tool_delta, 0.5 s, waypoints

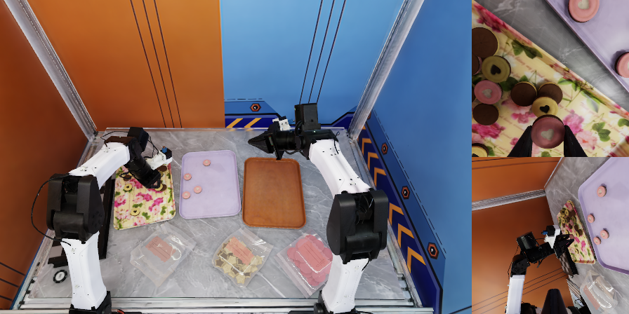R 50 622 586, -87 38 32, 32 92 -23, 0. L -300 821 567, 16 98 13, 75 -3 -66, 29. Camera 881, 0 77 64, 100 1 0

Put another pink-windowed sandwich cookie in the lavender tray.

R500500500500500500500 L563634526506501491498
